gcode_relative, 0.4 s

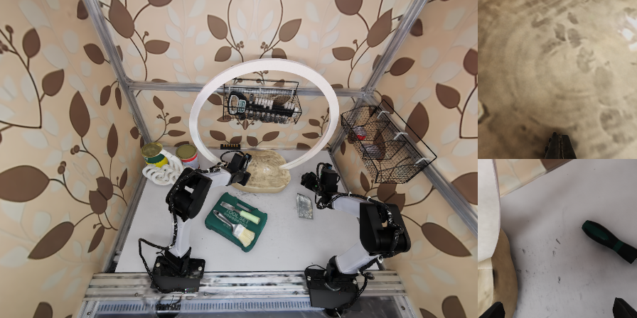R 428 -272 98, 80 4 -60, -19 -93 -32, 85. L 438 72 75, 57 -32 -76, -48 -88 1, 0. Camera -176 90 909, 66 1 -75, 7 -100 4

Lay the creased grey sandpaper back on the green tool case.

T1 G91 G1 X-38.3 Y-1.9 Z-9.5 A-4.5 B22.3 C5.3 S91.4
